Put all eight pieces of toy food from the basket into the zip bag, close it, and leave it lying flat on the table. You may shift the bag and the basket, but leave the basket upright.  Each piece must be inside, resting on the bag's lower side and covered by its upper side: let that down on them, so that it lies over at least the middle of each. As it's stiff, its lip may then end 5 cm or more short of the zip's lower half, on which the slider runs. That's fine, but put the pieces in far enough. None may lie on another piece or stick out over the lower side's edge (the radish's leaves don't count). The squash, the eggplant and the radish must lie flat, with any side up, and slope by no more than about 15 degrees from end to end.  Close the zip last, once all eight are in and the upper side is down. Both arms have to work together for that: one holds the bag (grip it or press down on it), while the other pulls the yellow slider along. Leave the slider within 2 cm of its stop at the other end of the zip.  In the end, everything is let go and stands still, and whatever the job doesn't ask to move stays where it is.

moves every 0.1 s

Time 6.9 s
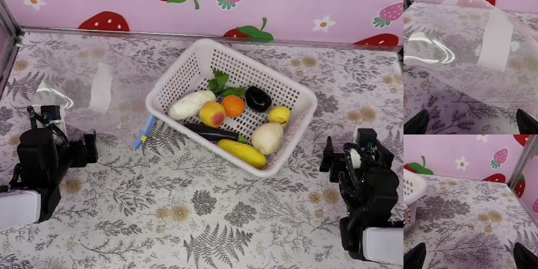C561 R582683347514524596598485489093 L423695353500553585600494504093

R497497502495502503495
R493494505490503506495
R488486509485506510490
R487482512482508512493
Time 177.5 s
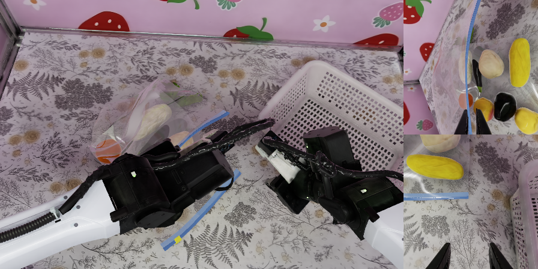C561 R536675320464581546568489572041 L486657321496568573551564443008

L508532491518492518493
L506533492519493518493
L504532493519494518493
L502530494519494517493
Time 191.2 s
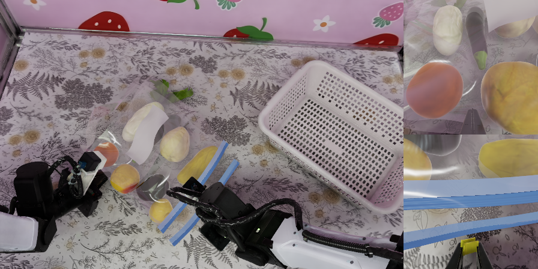C561 R504703310465584542565489575014 L445704330555551566574507433000

R529496537503502503490 L502514487492501499500
R529496537503502503490 L502514487492501499500
R528496536503502503490 L502514487492501499500
R526496533503502503490 L502514487492501499500
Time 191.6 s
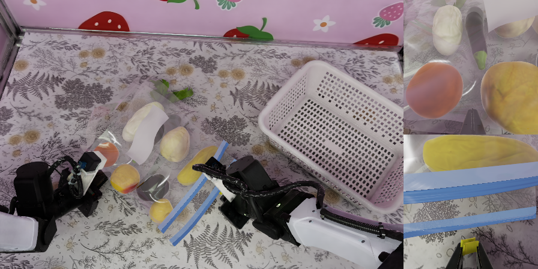C561 R513702320464583542565490575014 L446704330555551566574506433000

R519496526503502502490 L502514487492501499500
R516495522503502502490 L502514487492501499500
R514495520502502501490 L502514487492501499500
R513495519502502501490 L502514487492501499500
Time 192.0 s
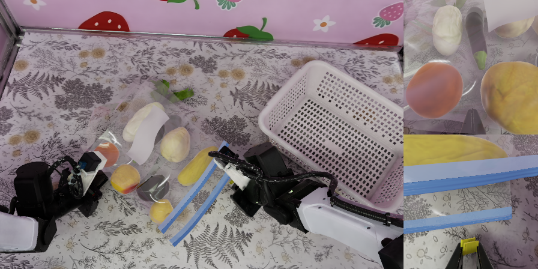C561 R519703326463583543566491575014 L446704330556551566574506433000

R511495517502502501490 L502514487492501499500
R509495514502502501490 L502514487492501499500
R507495512502502501490 L502514487492501499500
R505495510502502501490 L502514487492501499500
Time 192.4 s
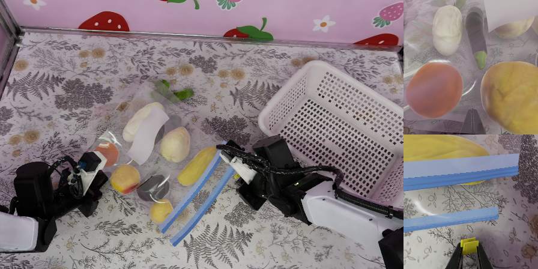C561 R521703329463582543566491575014 L446704330556551566574506433000

R505495510502502501490 L502514488492501499500
R506495511502502500490 L502514487492501499500
R507495511502503500490 L502514487492501499500
R505496509502503500490 L502514487492501499500
